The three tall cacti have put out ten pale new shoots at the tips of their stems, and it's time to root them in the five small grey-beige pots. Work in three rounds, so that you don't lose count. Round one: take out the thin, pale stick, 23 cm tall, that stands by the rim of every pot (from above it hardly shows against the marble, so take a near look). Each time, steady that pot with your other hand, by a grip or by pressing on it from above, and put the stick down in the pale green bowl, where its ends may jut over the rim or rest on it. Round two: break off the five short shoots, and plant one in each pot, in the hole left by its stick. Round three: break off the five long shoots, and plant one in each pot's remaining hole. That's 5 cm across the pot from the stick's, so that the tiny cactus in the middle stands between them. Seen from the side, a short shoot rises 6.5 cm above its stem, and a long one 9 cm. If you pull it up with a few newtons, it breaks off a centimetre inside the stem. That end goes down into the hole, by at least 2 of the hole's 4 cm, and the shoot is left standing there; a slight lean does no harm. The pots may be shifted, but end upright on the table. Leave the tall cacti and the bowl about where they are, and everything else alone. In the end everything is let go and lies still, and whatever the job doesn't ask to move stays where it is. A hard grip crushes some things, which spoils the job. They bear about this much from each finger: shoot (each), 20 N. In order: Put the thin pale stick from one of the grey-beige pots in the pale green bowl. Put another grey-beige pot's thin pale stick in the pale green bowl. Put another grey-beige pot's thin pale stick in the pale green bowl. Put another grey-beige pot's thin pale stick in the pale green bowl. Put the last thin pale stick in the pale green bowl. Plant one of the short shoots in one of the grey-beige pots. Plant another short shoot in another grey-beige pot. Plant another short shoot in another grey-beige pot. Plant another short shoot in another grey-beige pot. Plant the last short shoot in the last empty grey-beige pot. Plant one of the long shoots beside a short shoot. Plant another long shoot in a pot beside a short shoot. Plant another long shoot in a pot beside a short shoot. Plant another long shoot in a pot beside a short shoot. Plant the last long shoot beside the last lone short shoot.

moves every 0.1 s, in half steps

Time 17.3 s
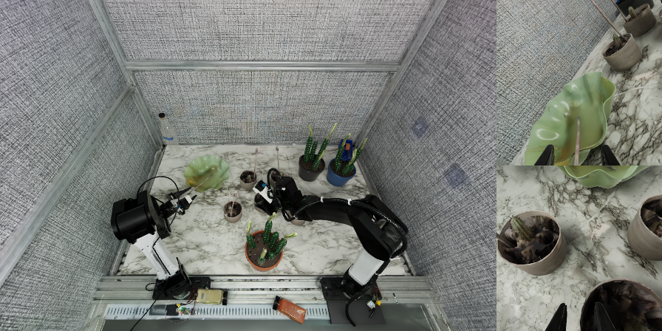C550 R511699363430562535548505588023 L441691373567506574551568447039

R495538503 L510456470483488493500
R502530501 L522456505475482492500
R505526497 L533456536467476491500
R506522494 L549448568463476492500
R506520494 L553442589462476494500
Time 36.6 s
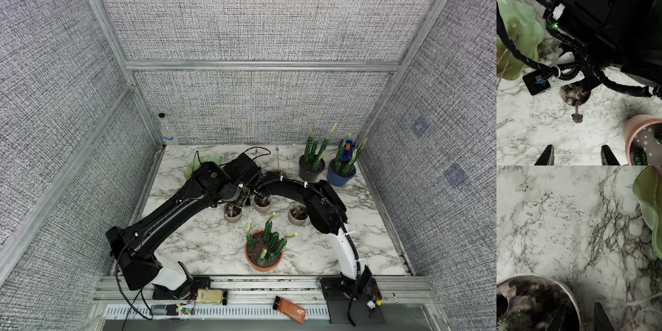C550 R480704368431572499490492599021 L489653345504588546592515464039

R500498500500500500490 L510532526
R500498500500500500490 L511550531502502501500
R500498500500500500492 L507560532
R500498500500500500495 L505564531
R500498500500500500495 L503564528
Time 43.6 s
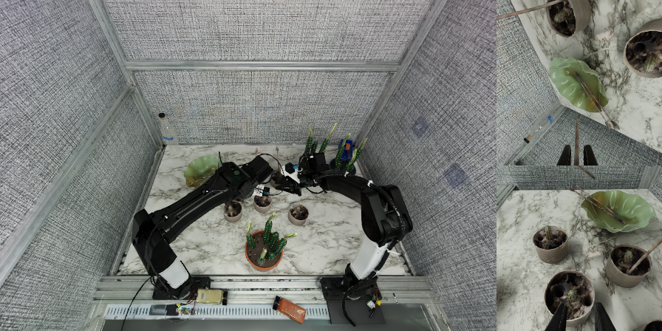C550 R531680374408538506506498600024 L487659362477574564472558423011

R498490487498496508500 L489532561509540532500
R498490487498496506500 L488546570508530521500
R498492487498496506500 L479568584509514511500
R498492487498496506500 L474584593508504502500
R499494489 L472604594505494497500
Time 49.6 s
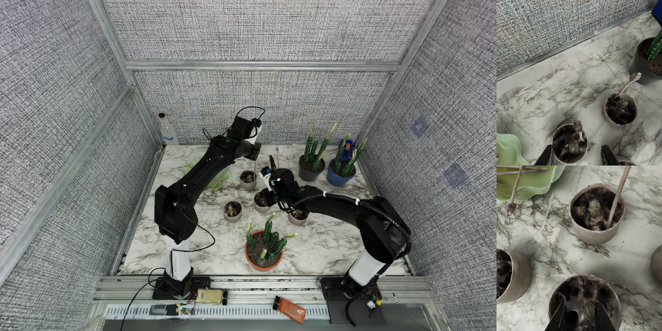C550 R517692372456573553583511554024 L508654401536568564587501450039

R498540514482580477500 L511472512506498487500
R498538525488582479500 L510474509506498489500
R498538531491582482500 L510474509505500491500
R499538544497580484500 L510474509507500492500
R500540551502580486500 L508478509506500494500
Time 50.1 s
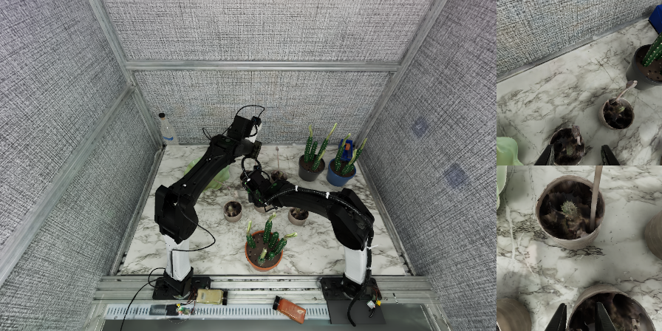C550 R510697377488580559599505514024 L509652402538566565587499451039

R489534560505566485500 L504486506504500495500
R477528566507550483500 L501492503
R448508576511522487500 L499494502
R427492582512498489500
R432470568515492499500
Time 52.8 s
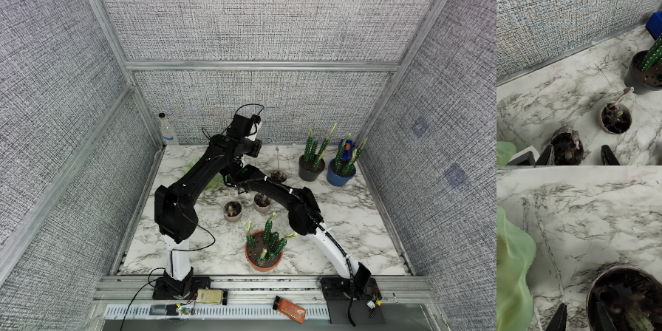C550 R491698403498571570600505497024 L509651403539565566587498451039

R504540520
R499542508
R498540499496498501500
R499526496
R497512497
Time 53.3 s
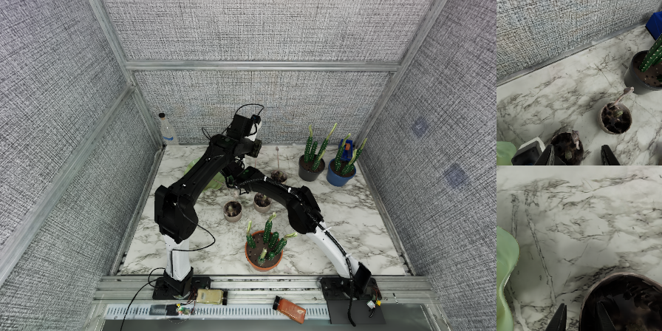C550 R492703405499571570600505497024 L509651403539565566587498451039

R496508499
R499510497
R499510497
R499510497
R499504497
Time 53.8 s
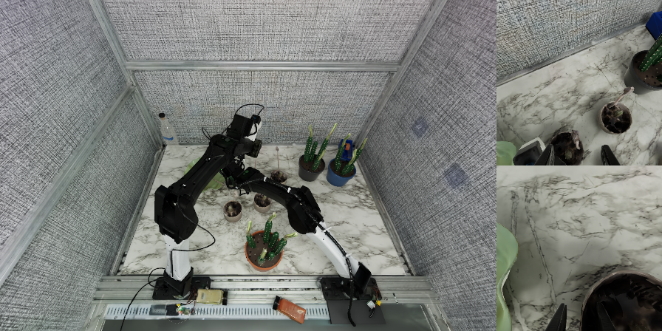C550 R491704405498572569600505497024 L509651403539565566587498451039

hold
hold
hold
hold
R501496498498500499495 L502508501
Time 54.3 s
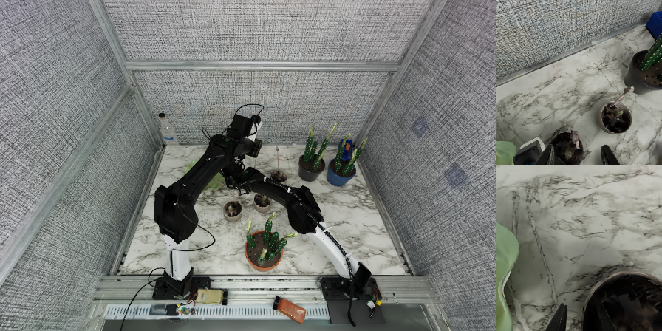C550 R491704405498572570600506497024 L509651403539565566587498451039

R501496498498500499495 L502518501
R501496498498500499490 L503532503
R499494497499500502490 L503548505
R498494499499500502492 L507550511
R497494501499500502494 L511544518501500498500
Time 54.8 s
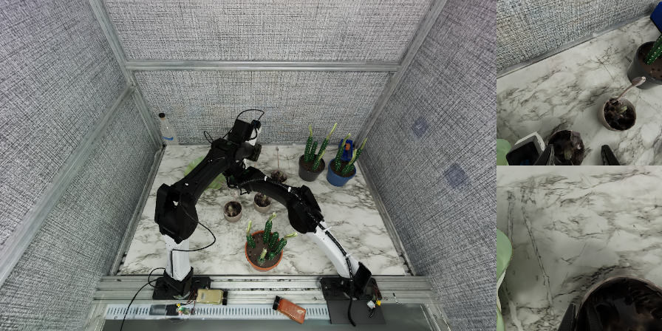C550 R493704405499572569600505497009 L509658403538567564587498451039

R496494499499500502495 L517534531
R496494501499500502495 L521542538
R496494501502500501495 L523548539
R497494503504502501495 L524542537
R499494504504502501495 L519518527
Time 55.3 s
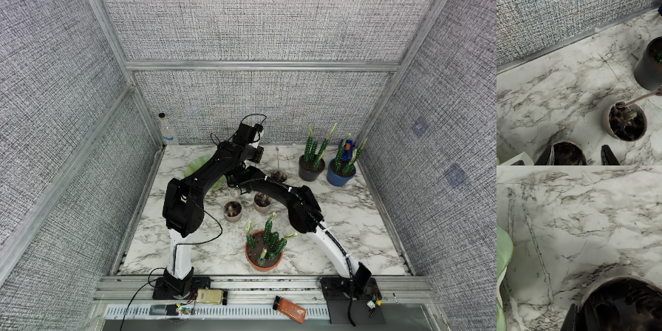C550 R492704405498574568600506497006 L512666408537568563587498451039

R499494504504502501505 L515500519506500496500
R499494504 L512488514506500496500
R499494504 L511488512506500496500
R499496504 L508496509503500497495
R499496504 L506504506501500498495
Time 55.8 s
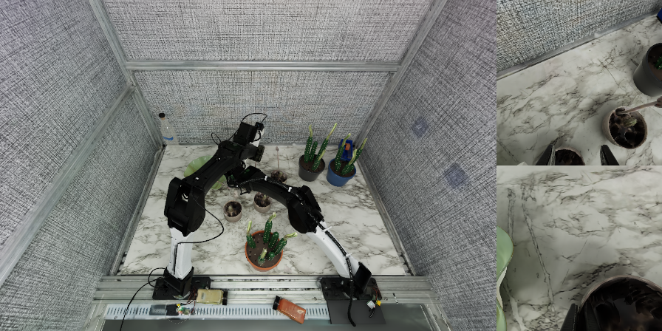C550 R492704405498574568600506497006 L513666410538566564587498451036

R499496504 L507506504501500498490
R499496504 L505504504501500498490
R499496504 L504498501503500499490
L503498499503500499490
R503498503 L503500499500500500490
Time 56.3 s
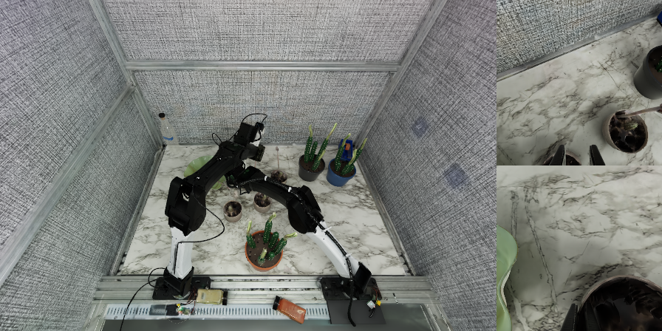C550 R492704405497573568600507497006 L513666411539566565587497451020

R503500503 L499502497500500500490
L497504497497500501492
L497504497497500501493
L499504496497500501495
L499504496497500501495
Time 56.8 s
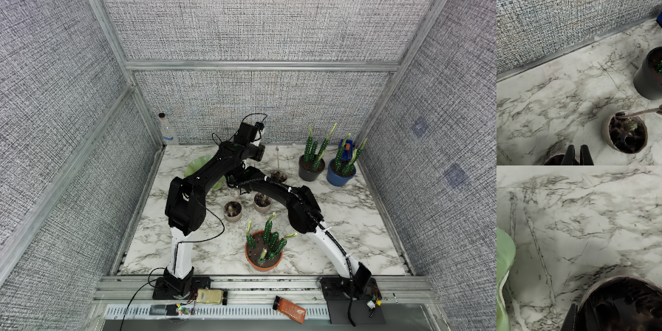C550 R492704405498573569600506496006 L514666411539565565587497451006

L499504496497500501495
L497504497497500501495
L497504497497500501505
L496506494495500503500
L495508490492500506500
L493502489490500505500
L493496489489500507500
L494486492487500506500
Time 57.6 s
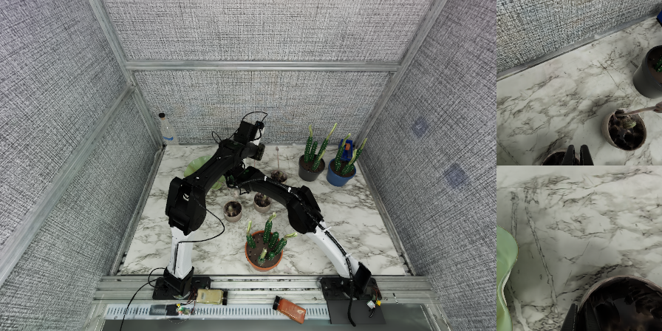C550 R492704405498573569600507496006 L513664410538567564587497451006

L494482492487500508500
L496470499489500507500
L496460499490500505500
L497454503494500504500
L498452506
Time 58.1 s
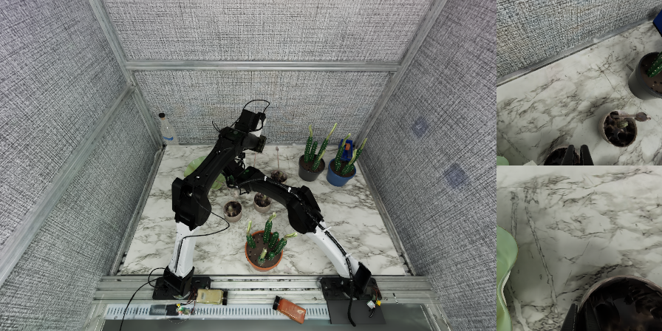C550 R492704405498573569600507496006 L514654412537569562587497451006

L501454509503500499500
L502454513508500496500
L498478506
L499486508
L498498506
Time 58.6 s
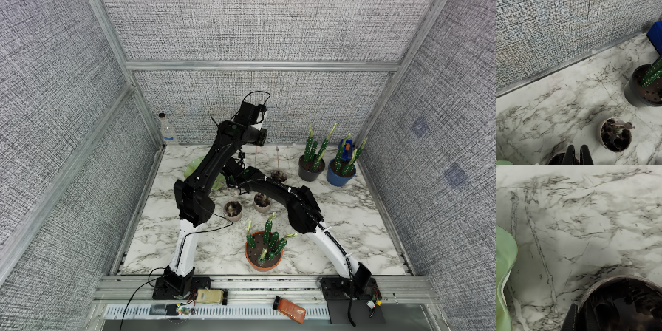C550 R492704405498573569600507496006 L515647413538566564587497451006

L498500506
L498500506
L498500506
L500500506
L500498506
L501498504
hold
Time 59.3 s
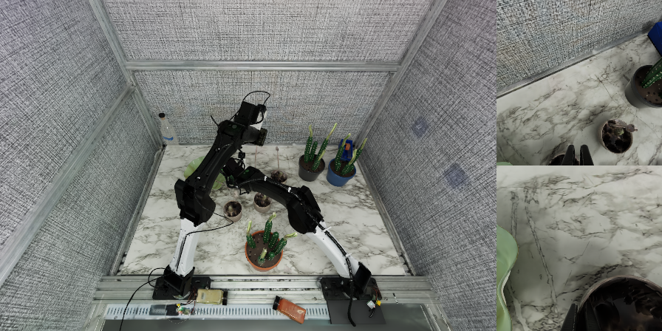C550 R492704405498573569600506497006 L515647414538566565587497451006

hold
hold
R501494498501500498519
R503490497501500498519
R507480492497500497512
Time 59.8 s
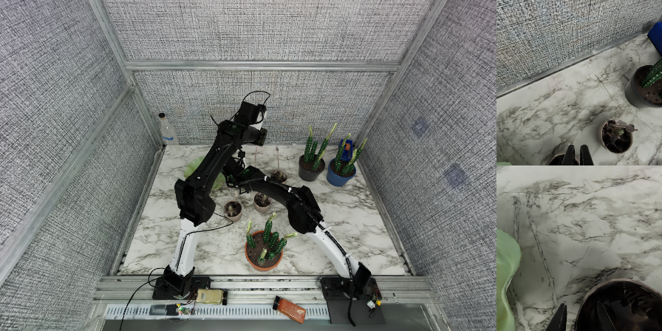C550 R492702406498571570600506496024 L515647414538566565587497451006

R513478485493500496500
R507436483496498499500
R504402480499494504500
R491388476505482510500
R478386470510468514500
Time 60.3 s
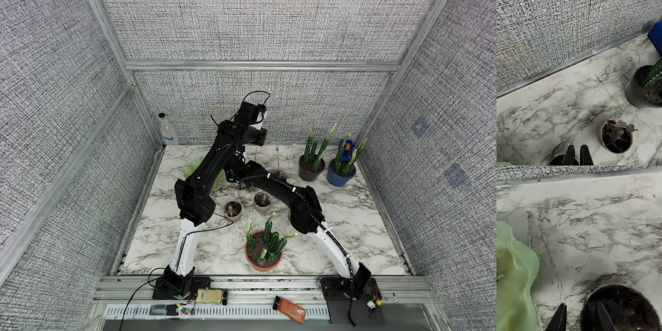C550 R491691405495569572600508500024 L515647414538566565587497451006

R477414440509448511500
R475444421508430509500
R494478408505422504500
R504490409505420504500
R537492430507426504500
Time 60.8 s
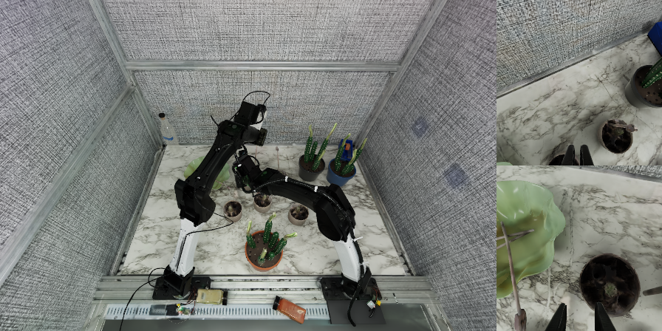C550 R494686392473569567595506532024 L515647414538566565587497451006

R563488449507430504500
R601486474508438507500 L500476494507498498500
R621488484508442507500 L500454485512496495500
R618514479499438502500 L509450452512492495500
R604538471492432499500 L513438420513490494500
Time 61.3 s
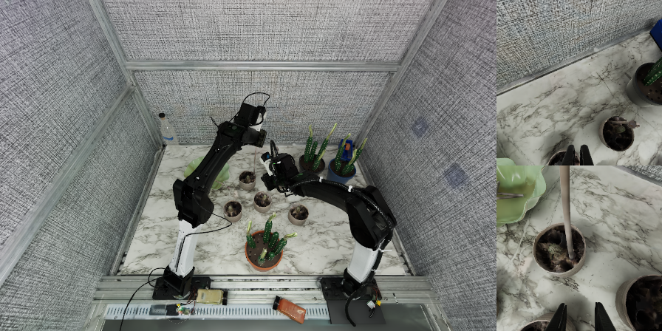C550 R522688390455569557580503560024 L514648411536567565588498453006

R576538468488424498500 L527436376509492497500
R558534462487418500500 L538436350507494498500
R541524465487420500500 L531450352505500504500
R529524474485426501500 L522472362501506511500
R516530478485446501500 L503496394497514522500
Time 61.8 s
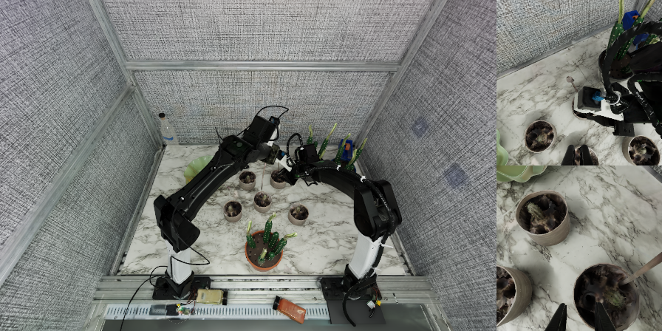C550 R538690396442572538554499584024 L523639382540566564585501447006

R509532478484464503500 L492516413492522531500
R498528466484478505500 L474538439488532542500
R490520465485484508500 L459550451488542551500
R486514464484488510500 L444548465487550555500
R486514466484490510500 L435548479488554557500
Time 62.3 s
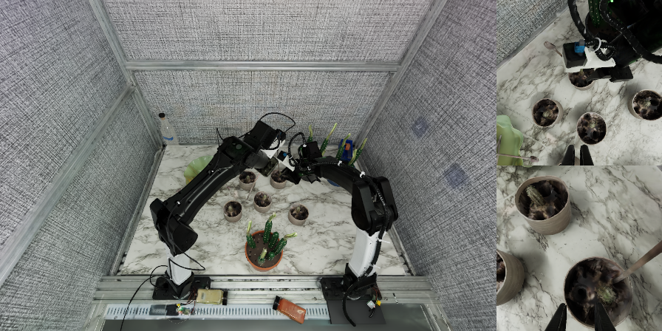C550 R541692397440573533547498588024 L520644373535577553572514432006

R488514467484492510500 L426552495487554559500
R487514468484492510500 L423564498484556562500
R490514472485494508500 L423568498484556564500
R491514476487494506500 L421564498483556566500
R495514482491496503500 L421558498484554564500
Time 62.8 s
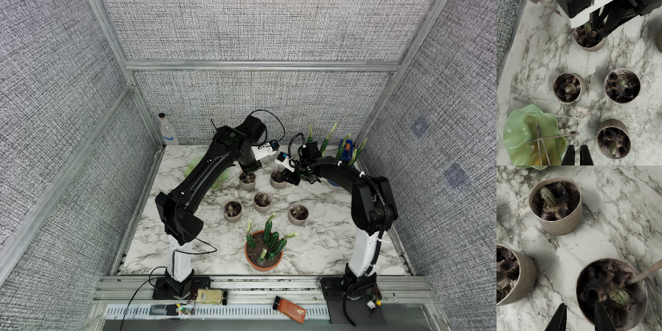C550 R539692394437572528544504590024 L504652376519590539537531412006

R497512489493498502500 L420554499485554565500
R500508494 L418558501485554567500
R501504498 L417558503483554566500
L420558508484552564500
L422556513486552563500
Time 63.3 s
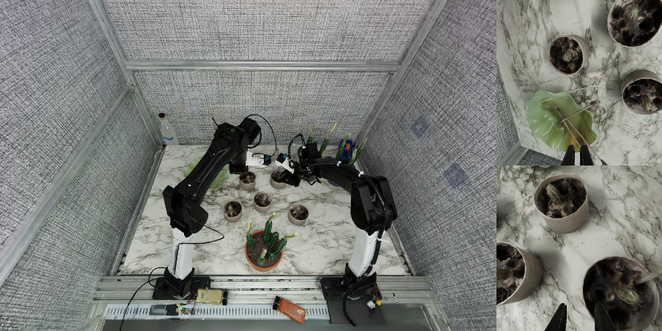C550 R539693392436572525543507590024 L492660380498595532497532405006

L437560520489548553500
L449572528490544545500
L478598543489534526500
L498618558490526511500
L511636563492518499500
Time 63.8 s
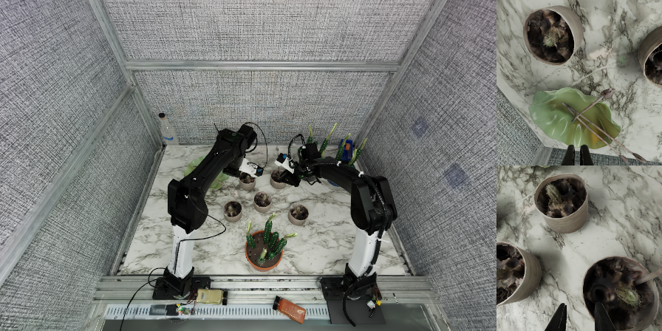C550 R539693392436572525543507590024 L485675387487595529471525407006

L518644562490512493500
L512626546492506493500
L506604533494504494500
L496580511494502498500
L490564499494500500500
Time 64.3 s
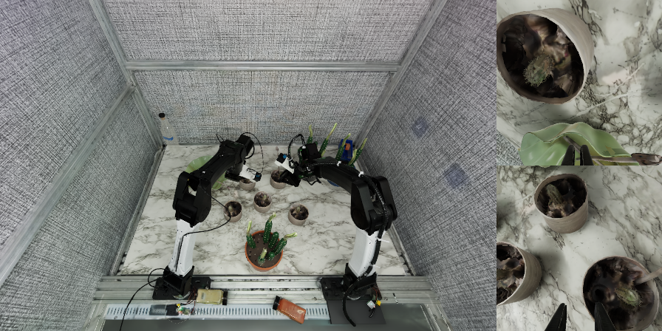C550 R539693392436572525543507590024 L486695395490596527469523408006

L488546492493498502500
L488534486491498503500
L492522487491500503500
L492520485491500503500
L493520483491500503500
L493520483491500503500
L493520483491500503500
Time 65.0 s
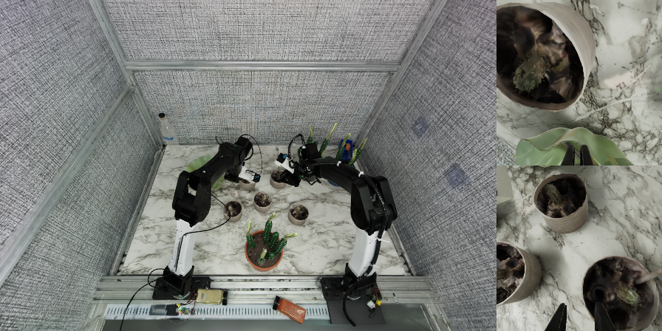C550 R539693392436572525543507590024 L485697395490596527470523408006

L493520483489500503500
L495518484491500503500
L494516486491500501500
L495514488493500502500
L497510491
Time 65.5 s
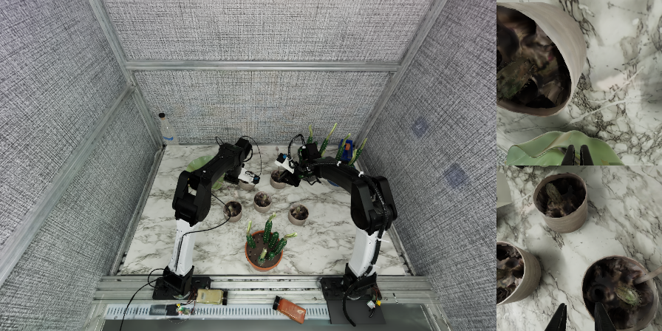C550 R539693392436573526543506590024 L484699394490596524470520407006

L499504496
hold
hold
hold
hold
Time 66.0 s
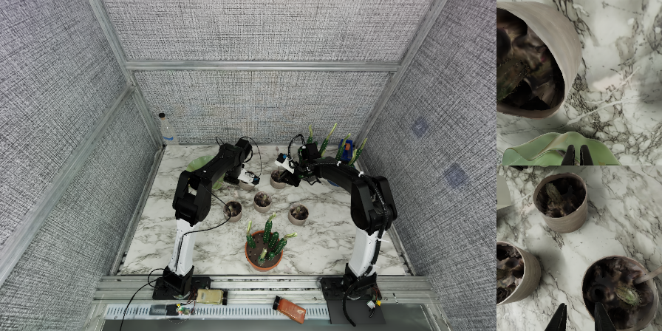C550 R539693392436573526543506590024 L484700393489597523470519407006

R494504506502502501500 L501498503500500500534
R485508514 L501498503500500500534
R474518521504502501500 L504482495500498500521
R461524523 L507464490
R460524521505500504500 L517442480503496499500
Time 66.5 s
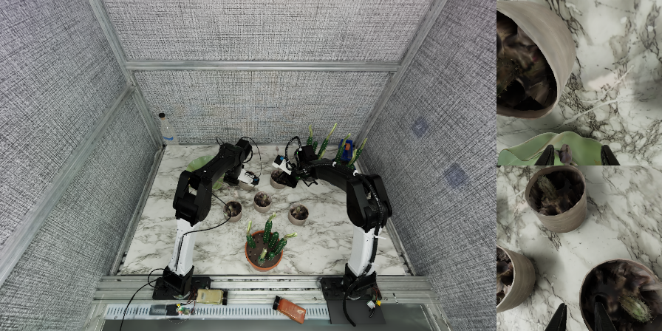C550 R537698394437573525544507590024 L483700392489597521469517406039

R464522520507500504500 L525428474503494497500
R477516518509500505500 L538402468506490489500
R487518513508500502500 L547382465508488482500
R494516504502500501500 L552370469511480466500
R496512499 L554364469512472451500
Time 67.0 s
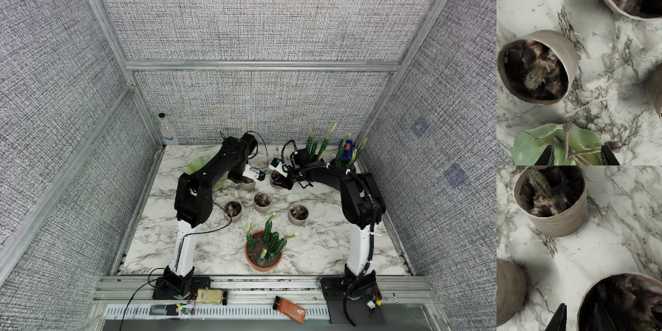C550 R533704395436572526543506590024 L490687388495598521476519405039

R496504499 L555364474511464439500
R496498499 L560366477511460432500
R496498501 L563380493511456432500
R496498501 L571390508511454434500
R496498501 L579402530513450435500
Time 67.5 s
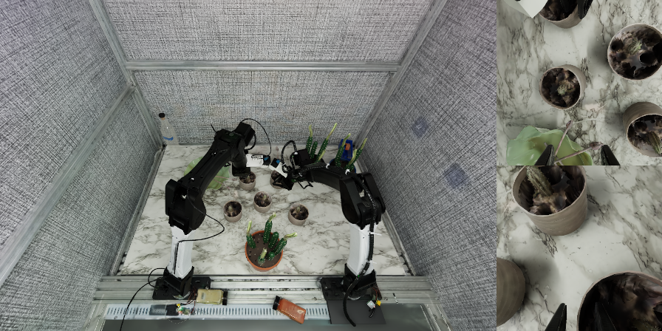C550 R533704395436572526543506590024 L500671385521595525507524403039

R496498501 L583410542512448437500
R496498499 L585414550514446437500
R496498499 L588412558515444435500
R496498499 L594416560515446435500
L593416564515446433500
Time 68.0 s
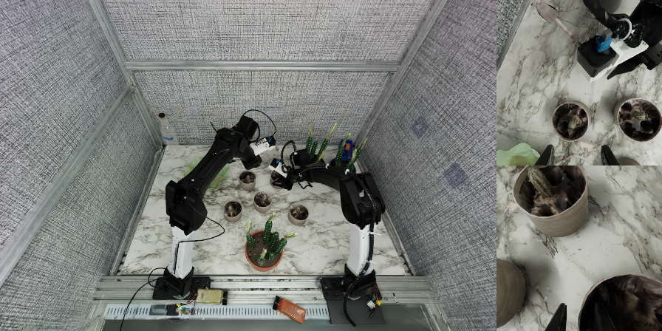C550 R533704395436572526543506590024 L511663392539584538545519413039

L588414566518446432500
L583412569518448430500
L573424568516450432500
L565434565516450432500
L554446560513454439500
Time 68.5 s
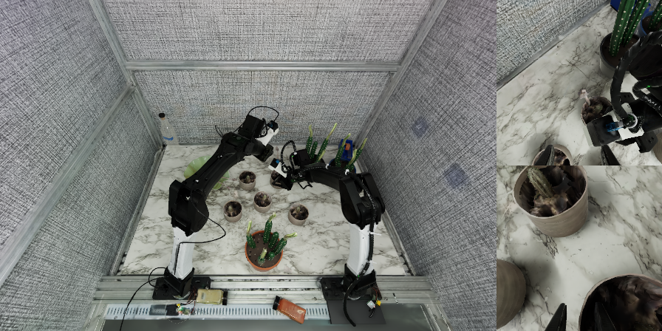C550 R533704395436572526543506590024 L523656401550569552570503429039

L549454551513458445500
L539450536514472458500
L530460524513484473500
L520462517512492483500
L515464513513494487500
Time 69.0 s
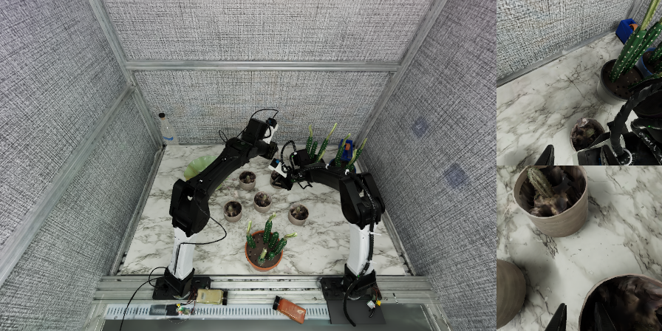C550 R533704395436572526543506590024 L528656405553560560580490440039

L513468511512496489500
L513470511513496492500
L511470510513496492500
L512472508511496493500
L510474507511498493500
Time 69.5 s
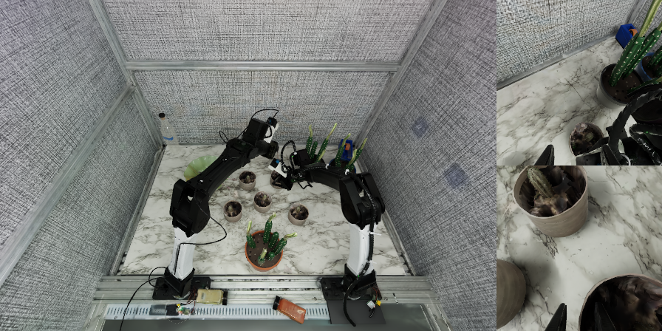C550 R533704395436572526543506590024 L529655406553558562580489441039

L506476506508498494500
L503480505508498496500
L499488502
L498492499
L499494497
